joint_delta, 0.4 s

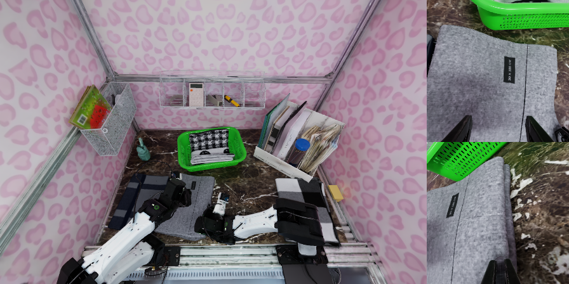R joints 80 110 57 -4 47 88, 190 76 47, 79 24 -57, -12 -84 -52, 9. L joints -32 49 30 -31 -10 -31, 229 196 105, 62 -18 -76, -3 -98 21, 56. Camera -122 60 882, 65 0 -76, -1 -100 -1

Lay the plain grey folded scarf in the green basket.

R504327292499500496491 L597414385567701534500
